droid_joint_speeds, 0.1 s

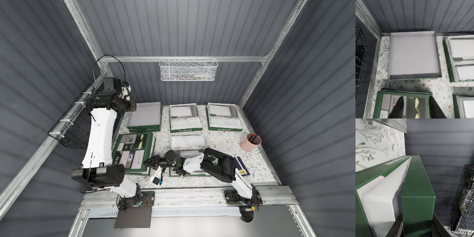R joints 67 132 68 55 -22 -94, 173 260 90, 2 99 -14, 1 14 99, 30. L joints 4 95 116 -68 2 2, 416 331 349, 67 2 -74, 2 -100 0, 29. Camera -46 68 798, 63 0 -78, -1 -100 -1

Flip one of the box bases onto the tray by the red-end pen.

[-0.01, 0.06, -0.04, 0.12, -0.01, 0.01, 1.00, 0.00, 0.00, 0.00, 0.00, 0.00, 0.00, 0.67]
